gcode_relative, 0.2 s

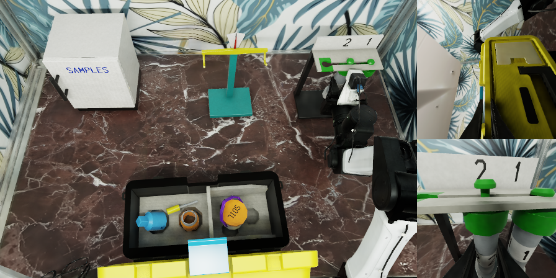R 529 -363 134, 100 -8 -1, -8 -100 1, 32. L 13 2 280, 62 -78 10, 18 1 -98, 12. Camera -3 -2 843, 45 0 -89, -1 -100 0

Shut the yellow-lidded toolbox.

T1 G91 G1 X0.0 Y0.0 Z0.0 A0.0 B0.0 C0.0 S15.3
T2 G91 G1 X0.0 Y0.0 Z0.0 A0.0 B0.0 C0.0 S3.9
